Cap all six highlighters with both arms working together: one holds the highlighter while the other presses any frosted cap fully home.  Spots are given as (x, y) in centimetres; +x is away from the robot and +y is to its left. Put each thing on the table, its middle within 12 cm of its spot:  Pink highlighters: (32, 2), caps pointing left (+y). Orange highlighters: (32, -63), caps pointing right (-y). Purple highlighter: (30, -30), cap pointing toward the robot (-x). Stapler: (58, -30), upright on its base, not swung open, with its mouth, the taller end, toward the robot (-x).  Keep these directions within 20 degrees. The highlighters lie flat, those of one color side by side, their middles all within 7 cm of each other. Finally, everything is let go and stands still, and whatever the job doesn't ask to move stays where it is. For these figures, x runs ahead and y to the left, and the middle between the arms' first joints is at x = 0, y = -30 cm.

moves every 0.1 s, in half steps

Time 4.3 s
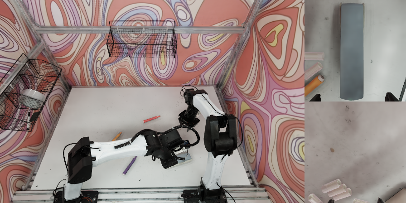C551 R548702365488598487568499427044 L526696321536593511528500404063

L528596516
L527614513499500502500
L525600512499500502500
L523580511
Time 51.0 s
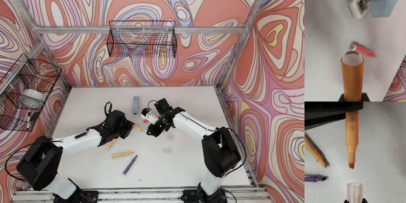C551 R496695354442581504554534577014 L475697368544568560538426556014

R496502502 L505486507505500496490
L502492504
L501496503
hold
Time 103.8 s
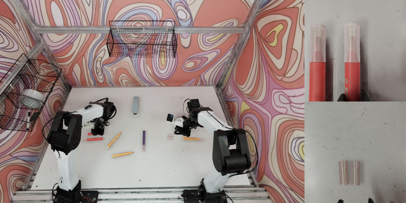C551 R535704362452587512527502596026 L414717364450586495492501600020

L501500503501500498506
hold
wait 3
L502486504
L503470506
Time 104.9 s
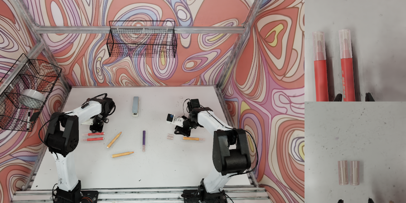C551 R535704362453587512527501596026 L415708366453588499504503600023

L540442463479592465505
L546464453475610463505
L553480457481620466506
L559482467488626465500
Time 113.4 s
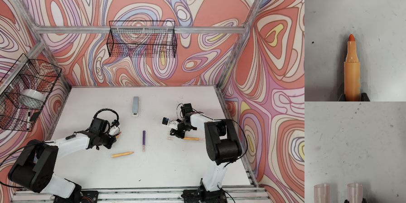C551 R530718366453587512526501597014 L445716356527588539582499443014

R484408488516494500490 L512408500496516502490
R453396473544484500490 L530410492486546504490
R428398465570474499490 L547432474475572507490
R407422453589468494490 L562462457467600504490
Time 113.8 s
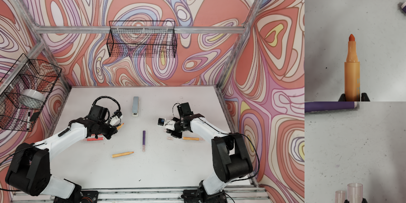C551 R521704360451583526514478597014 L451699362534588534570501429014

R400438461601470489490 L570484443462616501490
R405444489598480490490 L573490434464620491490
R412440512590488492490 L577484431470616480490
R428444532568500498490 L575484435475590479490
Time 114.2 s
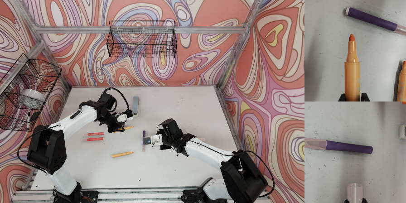C551 R504700351449572547494443582014 L463696361545589503525490404014

R439452537547508502490 L572486440479566481490
R461466535530510504490 L556492447483540485490
R470474531519510504490 L540496459485524489490
R480464530516510509490 L519500467487512495490
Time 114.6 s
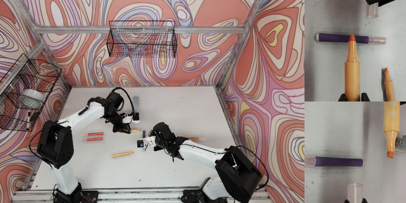C551 R498700353452569554492435575014 L471695357549587490504486401014

R484458528515508511490 L510502476487506495490
R490464522514506512490 L506502478489504496490
R492468518513504510490 L505502480489504496490
R492470518511504509490 L505504480489504496490
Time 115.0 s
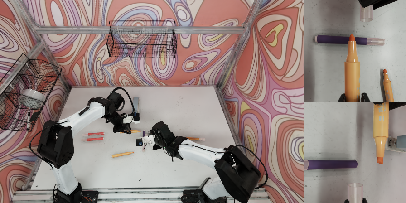C551 R497698354452567556494433574014 L472695356549587489503486401014

R493472517511504509490 L505504480489504496490
R492474514509504508490 L504504481490504497490
R494478510508502507490 L501502487492504498490
R494484506504500505490 L501502491
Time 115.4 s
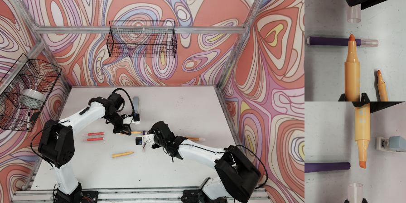C551 R497696356451564559496431572014 L472695354550585485502482402014

R496488502 L500500496
R499490502
R500494500
R500496500
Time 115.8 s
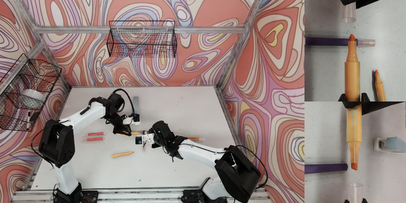C551 R496695356450563560497430571014 L472695353550585484501481402014

R502496501
hold
hold
hold
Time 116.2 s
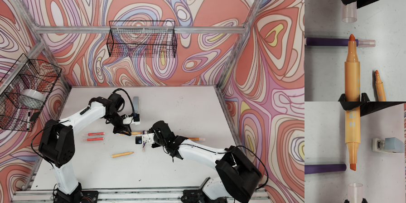C551 R496695356450563560497430571014 L472695354550585484501481402014

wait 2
R498502496 L500500504
R495502497 L500502504
R494502499 L500502504
R492504498 L499504502
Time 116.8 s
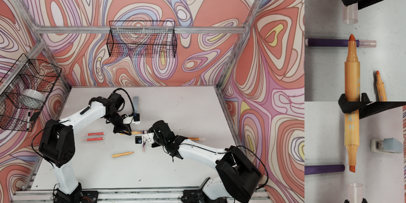C551 R496694356450562560498429571014 L473695354550585484501481402014

R490506497
R489510496
R488512497
R488514497
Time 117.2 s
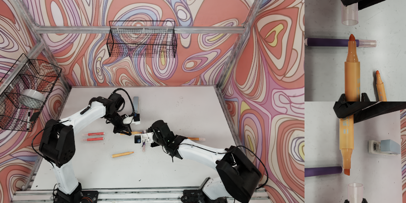C551 R495693357450561561498428570014 L473695354550585484501481402014

R487518495
R488518493
R489520491494498499490
R491522492495498497490 L500498504
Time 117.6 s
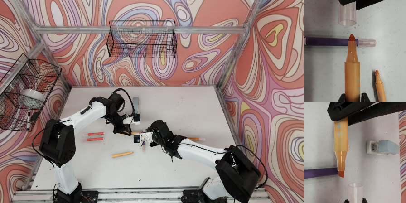C551 R494692357450560562499428569014 L473696354550585483501480402014

R493522492495498497490 L500498504
R496522491495498497490 L501498503
R501522491493500496490 L502496501
R507522492494500494490 L501496503
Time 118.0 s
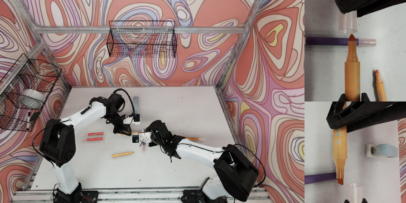C551 R492692357449559562500428569014 L472696354550585483501480402014

R508522493494500494490 L501496503
R509520492494500494490 L501496503
R509520492494500494490 L502496501
R509520492494500494490 L502496501
R508520493494500494490 L502496501
R508520493494500494490 L503496502
R508518493494500494490 L503496502
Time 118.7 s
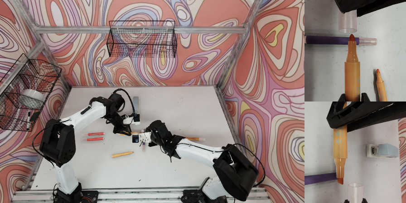C551 R492692357449560562500428569014 L472696354549586483501480402014

R507518492494500494490 L504496500
R507518492494500494490 L503496502
R507516492496500495490 L503494502
R512510495 L503492502
R517506498499500497490 L503488502
R528510495498500496490 L503490502
R534516490496498495490 L503490502
R525514489496496495490 L505490503
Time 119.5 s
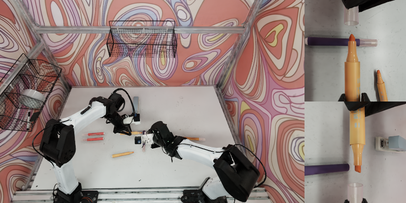C551 R497699354453567558496433574014 L473695355550585484500482402014

R503488499503496502490 L503492499
R482448522516498512490 L493500492
R478438529520500517490 L492502491497500505490
R477436531522500518490 L492502491497500505490
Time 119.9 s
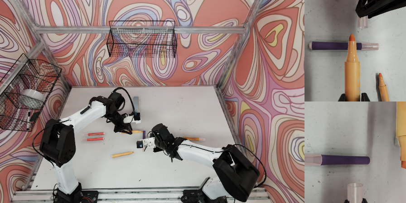C551 R499703352455572553492437578014 L474694355552584485500482402014

R476436533522500518490 L493502492
R476436533522500518490 L492502493
R476436533522500518490 L493502496
R477438531520500517490 L494502499
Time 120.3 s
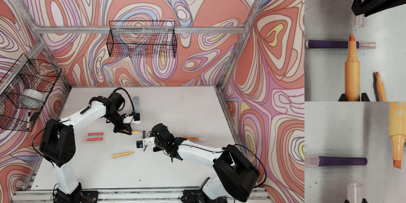C551 R498701352454570555493436576014 L473694354551584483500481402014

R479444527519500516490 L496502500
R485456521514502512490 L497504501
R492476514508502507490 L497504501
R497492505 L497504501
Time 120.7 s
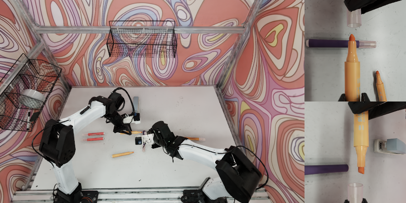C551 R496695355450563559496430571014 L473694354550585484500481402014

L497504501
hold
R502504501
R502504501
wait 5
R501504498
R501504498
R501504498
R501504498
R501504498
R501504498
R501504498
R501504498
R501504498
R499504497 L501500498
R498504499 L500500496
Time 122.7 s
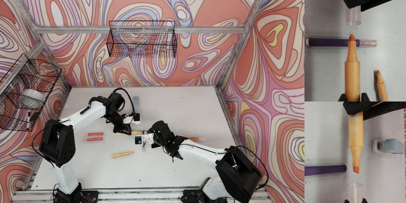C551 R496694356450562560497430571014 L473695354550585484500481402014

R494504499
R491502499
R489502498 L500494500
R488500497 L502494501
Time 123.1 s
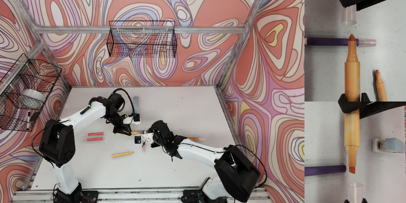C551 R495695356450563560498430572014 L472695354550585484500481402014

R489500496 L500496500
R491500495
R495500497
R495500497
R495500497
R495500497
R495500497
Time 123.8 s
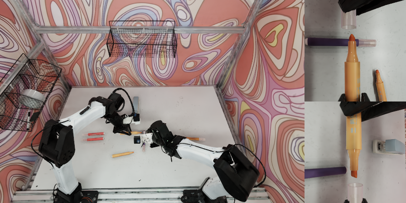C551 R494695356450563560498430572014 L472695354550585484500481402014

R495500497
hold
hold
hold
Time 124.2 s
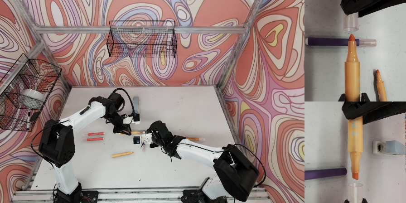C551 R494695356450563560497430571014 L472695354550585484501482402014

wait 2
R496500500500500500506 L501500498498500499506
R488500500
R477500500
R472502500
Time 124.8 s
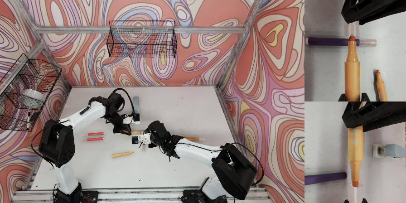C551 R491695356450563559497430571014 L472695354550585484501481402015

R469502501
R467502502
R456484495503494511500 L522488501502504489500
R443466487504484521500 L544478500505508480500
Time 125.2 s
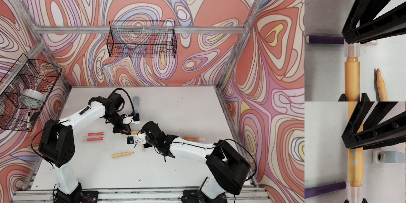C551 R487695356451563560497430571014 L472695354549586485502481402015

R430446478506474529500 L564466500506512469500
R410426468507466539500 L584454503511516458500
R404420465508464542500 L589450503512516456500
R397414463509460544500 L596446502512518451500
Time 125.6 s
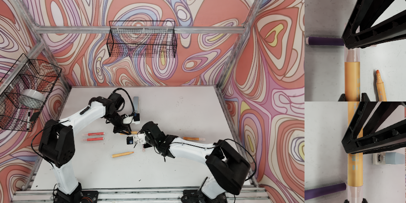C551 R486695356450563560497430571014 L472695354550585485502481402015

R421434473508470535500 L572458503509514464500
R443452483506478526500 L554470503507510472500
R470474492503490515500 L529484503505506484500
R497496501501500503500 L504496500502502497500
R511506504499504497500 L494502499499500502500
R524514507500508493500 L483506497498500508500
R522514506499506495500 L483506497499500506500
R520514505499506495500 L486506496499500506500
R518514501499506495500 L488506497499500506500
R518514501499504495500 L489506496499500506500
R518514501499506495500 L489506496499500506500
R518514501499506495500 L489506496499500506500
R518514501499504495500 L489506496499500506500
R518512501499504495500 L489504498
R516512500499504495500 L489504498
R516512500499504495500 L489504498
R516512500499504495500 L489504498
R516512500499504495500 L490504497
R515512502499504495500 L490504497
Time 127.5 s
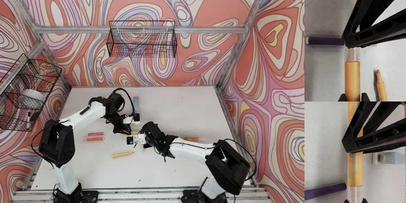C551 R486695356450563560497430571014 L472695354549586485502481402015

R516512500499504495500 L490504497
R505504499499500497490 L498500499500502500490
R495498497499498502490 L507496500502502497490
R495498497 L507496500502502497516
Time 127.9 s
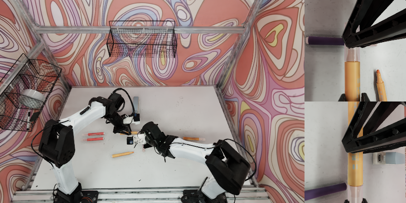C551 R486695356450563560497430571014 L472695354549586485502481402016

R497498498 L507496500502502497516
R497498498 L506496501501502498512
R486490496500494504490 L510494506
R483486497500494507490 L510492506503500495500
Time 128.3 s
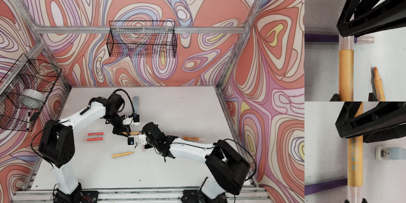C551 R488697356453565560496430572014 L471696353548586483501480402029

R483484497500494507490 L510492506501500494500
R482484499502494508490 L504482509
R482484499502494508490 L496470511
R499496490492490507490 L474456501505496496500
R516506481481488505490 L451448488506494497500
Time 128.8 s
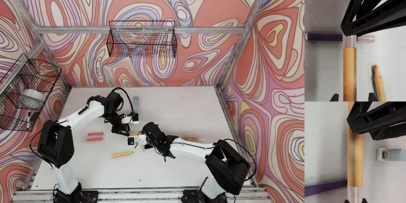C551 R488697355452565558496432573014 L470692354549586485502482402029

R561512487471490506490 L425466459517486498507
R601514489465494505490 L406494434525480501507
R631516490460494505490 L403526416526476503509
R636520484456492504490 L410534427530474504506
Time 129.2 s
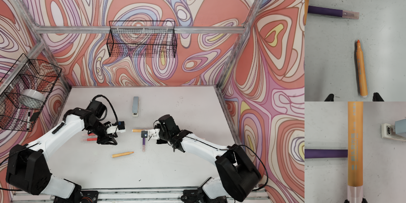C551 R506697360452571551503444582014 L454690339550587498511492401039

R635524479453488505490 L443546455524478502505
R632528472450486506490 L470556476515482502500
R630520476452484507490 L496552500506488501500
R626512483455484506490 L507546508501490503500
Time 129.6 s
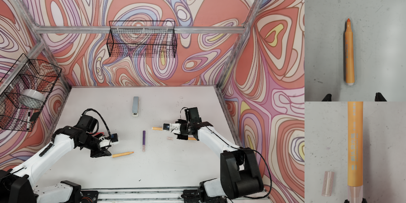C551 R534701363453580538510462592014 L449697331549587507517498402042

R625518480451484504490 L509524517502492501500
R624522473449484505490 L507516516502494501500
R624522470448482507490 L504514514
R621518466448484509490 L501514510
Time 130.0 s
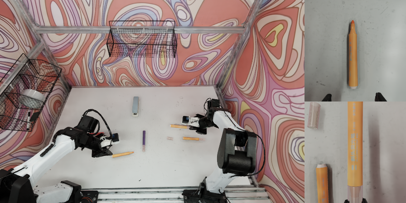C551 R560704368456587523513481597014 L449698332549587509519500402042

R606526476458484508490 L500516507
R593532487469484510490 L501516505
R552548475474484508490 L501514505
R524560463477486508490 L501506505
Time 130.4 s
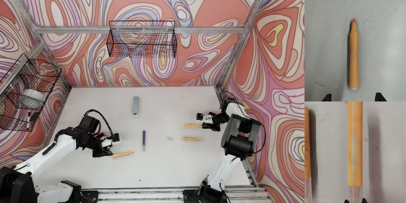C551 R578710371455588514512490599014 L449699332548587509520499402042

R494556446479488509490 L501502503
R482552443481490510490
R478542446482492511490
R482532455483494509490
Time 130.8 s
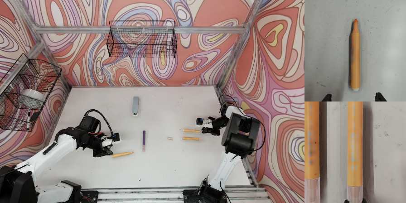C551 R578716367454588509509494599014 L450700333548587509521499402042

R486522464486494508490
R486516469486494508490
R484514468486496508490
R483514465484496507490
